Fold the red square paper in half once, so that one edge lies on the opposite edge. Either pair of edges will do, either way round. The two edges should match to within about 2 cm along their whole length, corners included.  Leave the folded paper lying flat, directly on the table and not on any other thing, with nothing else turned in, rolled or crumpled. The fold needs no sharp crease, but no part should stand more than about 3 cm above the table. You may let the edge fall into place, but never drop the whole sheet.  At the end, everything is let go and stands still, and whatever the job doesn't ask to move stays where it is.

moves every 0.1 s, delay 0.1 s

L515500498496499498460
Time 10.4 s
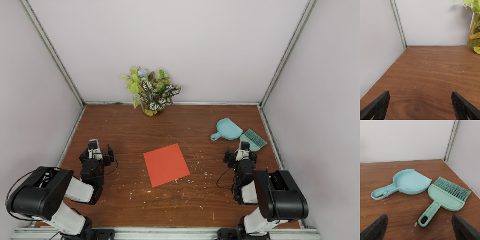C551 R573696368516526595599501483088 L405691368470517594595513528089

L530500495491499496460
L541498494488498494465
L527497496490496495486
L522508493486493496493
L524516489482492497500
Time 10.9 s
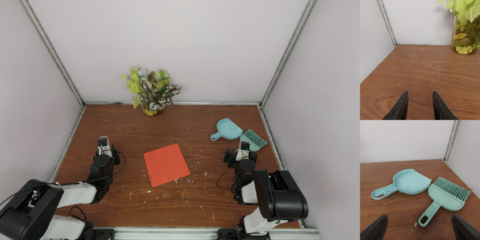C551 R573696368516526595599501483088 L419688368475525594597509523036

L533511489482493496500
L524504491487493496500
L520505490487492496500
L522508487485492497500
L532505488485493496500
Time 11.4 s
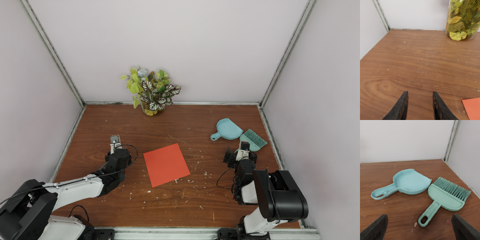C551 R573696368516526595599501483088 L433690366475543587597508524036

L525505490488494497500
L521509488486493498500
L522511486485492499500
L533507487484493498500
L525504488488494498500
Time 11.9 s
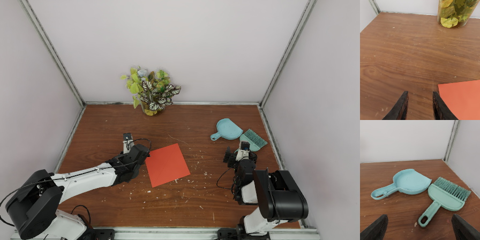C551 R573696368516526595599501483088 L448691364476558578597506525036

L521506487488494498500
L523509485486495498500
L535509486484496497500
L528507488487497497500
L526508487486496497500
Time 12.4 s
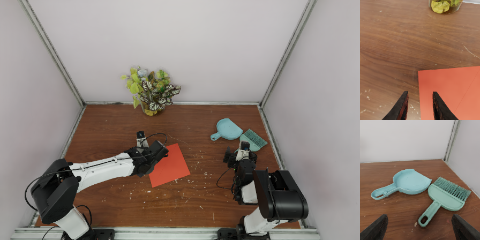C551 R573696368516526595599501483088 L464692361478570568596503528036

L526509485485496498500
L536509486483496497500
L528508486486497498500
L525510484485497498500
L526512484484497499500
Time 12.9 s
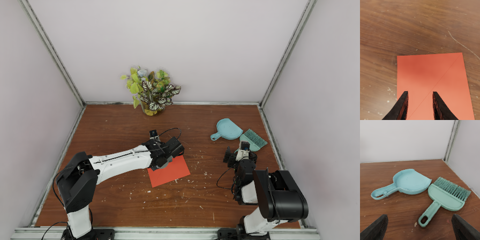C551 R573696368516526595599501483088 L477694359482580557595501530036

L533512485484497498500
L527511485486498499500
L520511484487498500500
L514510485488498501500
L515509488489498501500
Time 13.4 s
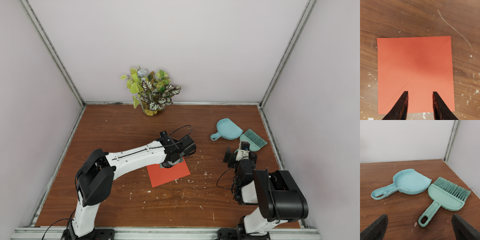C551 R573696368516526595599501483088 L489697357486588544595499532036

L513509489490498501500
L509508489492498502500
L506507490493499502500
L504506490494499503500
L504506491494499503500
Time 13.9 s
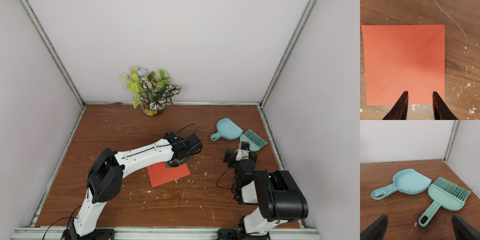C551 R573696368516526595599501483088 L496700355488592537594499533036

L505506492494499503500
L505506492494499502500
L502506493495500503500
L498505493496500503500
L497504493497500504500
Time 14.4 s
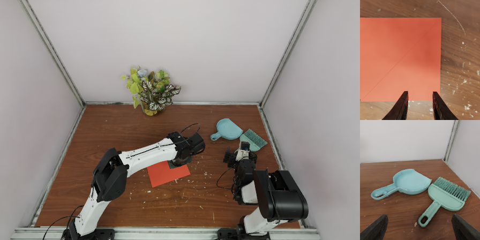C551 R573696368516526595599501483088 L499701354490594533594499534036

L496503494498500504500
L496503494498500504500
L496503495498500504500
L497503496498500503500
L498502498
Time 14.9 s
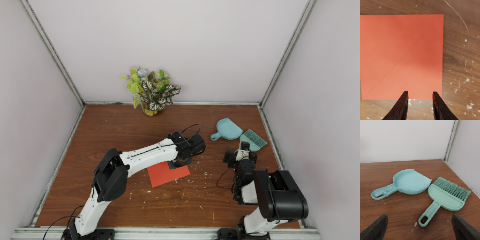C551 R573696368516526595599501483088 L499701353488594532594501534036

L498500499
hold
hold
hold
hold
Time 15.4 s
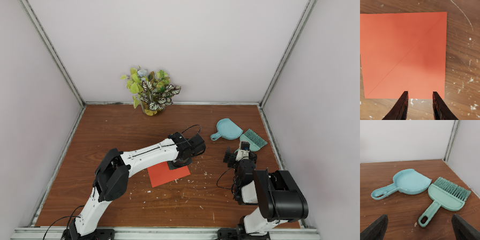C551 R573696368516526595599501483088 L498702353486594531594503534036

L509505509
L517511518501499500500
L523519524
L518523523
L509519516
L504516511
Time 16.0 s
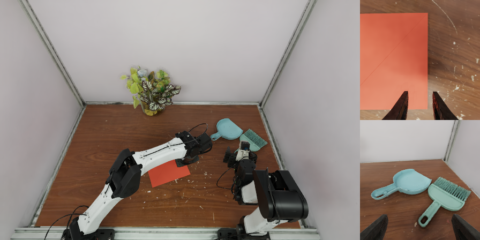C551 R573696368516526595599501483088 L508708359488594531594501534036

L501513509
L500513510500499501500
L499514510
L498513509
L498509508
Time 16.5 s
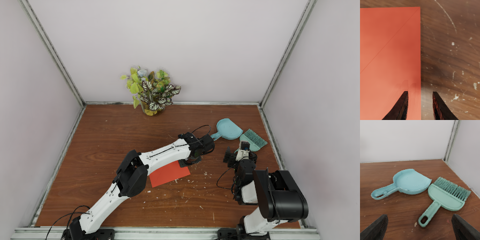C551 R573696368516526595599501483088 L509712361487594531594502534036

L499508508
L500508508
L499508507
L498510507
L497511506
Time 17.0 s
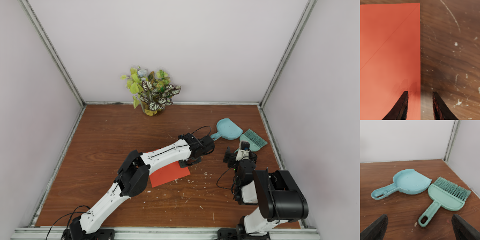C551 R573696368516526595599501483088 L510714361486594531594503534036

L496510505500499501491
L495511504499499502491
L494510504499499502495
L495507505
L496503505
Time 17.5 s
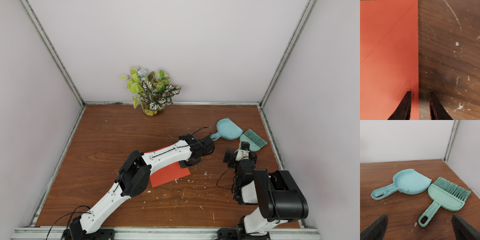C551 R573696368516526595599501483088 L510716361486594530594503534027

L496502505
L497502505501499500490
L498502503501500500490
L499502501500500500494
L499502500
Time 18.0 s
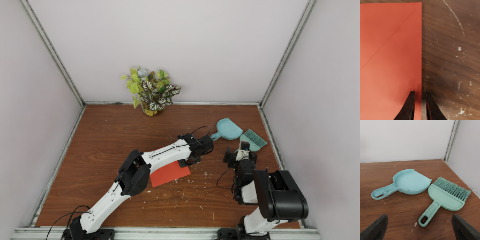C551 R573696368516526595599501483088 L509717363486594530594503535018

hold
hold
L499501499500500500490
L499501499500500500490
hold
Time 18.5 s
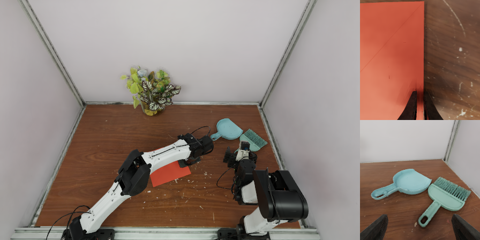C551 R573696368516526595599501483088 L509717363485594531594503535009

hold
hold
hold
L500501499500500500492
L500501499500500500492
L500501499500500500492
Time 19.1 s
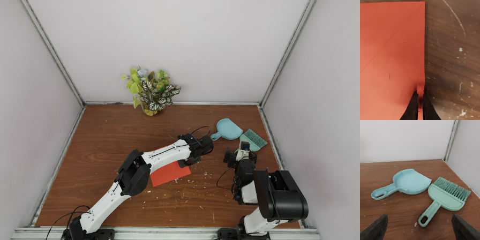C551 R573696368516526595599501483088 L509717363485594531594503535009

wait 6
L501489500500500499492
L502478501501500497492
L500461500502500495492
L497445499503500493492
L487430494503500490492
L477421490504501489492
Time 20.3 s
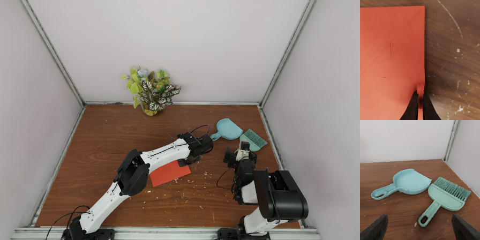C551 R573696368516526595599501483088 L508713363487594531593502536009

L470430487504501489492
L471443488505501489492
L474459488504501490492
L473473487503501490492
L472479487504502490492
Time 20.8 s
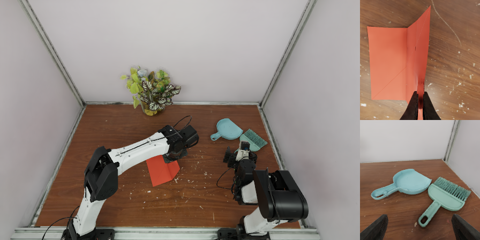C551 R573696368516526595599501483088 L493694357493594534593494536009

L471480487504502489492
L472485488505502488492
L474492489506502488492
L477497490506502488492
L481503493506502488492
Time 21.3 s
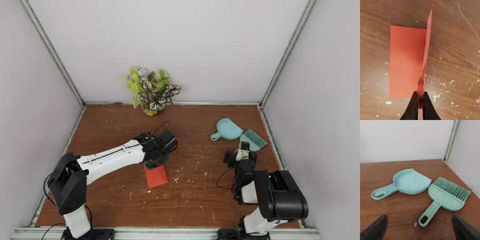C551 R573696368516526595599501483088 L476694350498594534592488537009

L485508495507502487492
L490509498506502488492
L495514500507502488492
L500517503508502487492
L504511504507503488492
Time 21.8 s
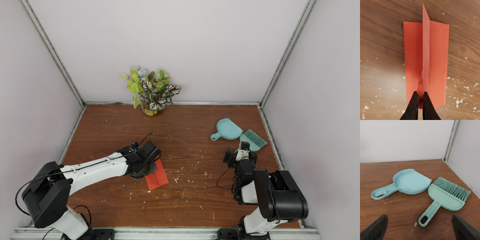C551 R573696368516526595599501483088 L464706344504593536591482537009

L509507507507503488492
L514504512508502488492
L514503510508502489492
L513502509506502490492
L513496509505502492492
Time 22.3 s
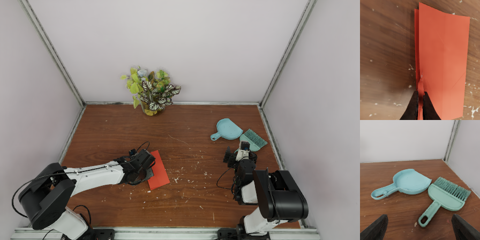C551 R573696368516526595599501483088 L462714344510592539590475536009

L513493509504501493492
L511493506503501495514
L509494504502501496510
L508495503502501496508
L508495503502501497500
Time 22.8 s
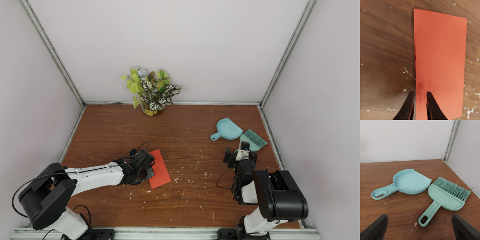C551 R573696368516526595599501483088 L464713345513590541589471535019

L507495503501501497500
L505496502
L499482500501501498522
L494469498501501499522
L487456496501501499512
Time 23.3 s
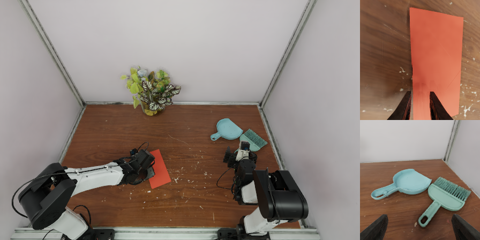C551 R573696368516526595599501483088 L465712345515590541589469534034

L483449495
L477453491
L473460486498501503500
L476472487497501503500
L482480489497501503500
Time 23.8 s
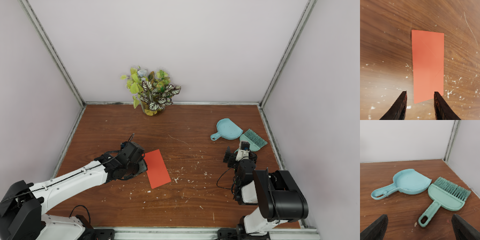C551 R573696368516526595599501483088 L458694344518588544588465534040

L490489492498501503500
L494493494
L497493497
L498492499
L498491500
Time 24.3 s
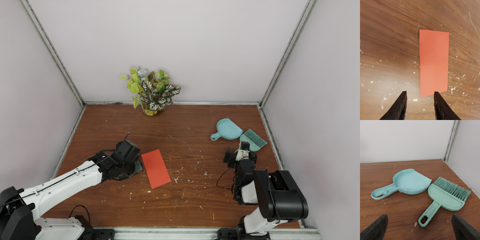C551 R573696368516526595599501483088 L456693342516590541588469534040

L499491501
L499491501
L500494501
L499498500
hold
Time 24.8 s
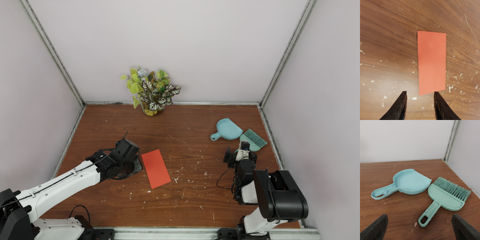C551 R573696368516526595599501483088 L456691342516589542589468533040

hold
hold
hold
hold
hold
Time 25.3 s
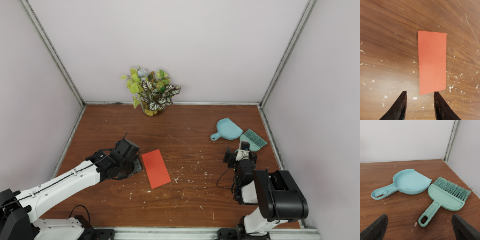C551 R573696368516526595599501483088 L456691342516589542589468533040

hold
hold
hold
hold
hold
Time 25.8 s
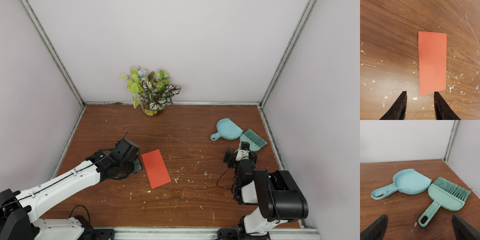C551 R573696368516526595599501483088 L455691342516589542589468534040

hold
hold
hold
hold
hold
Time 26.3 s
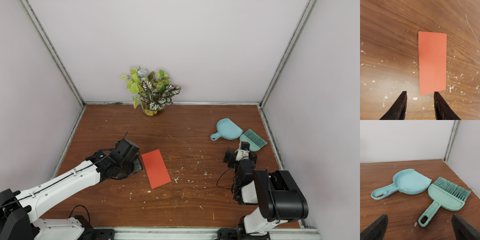C551 R573696368516526595599501483088 L455691342516589542589468534040

done
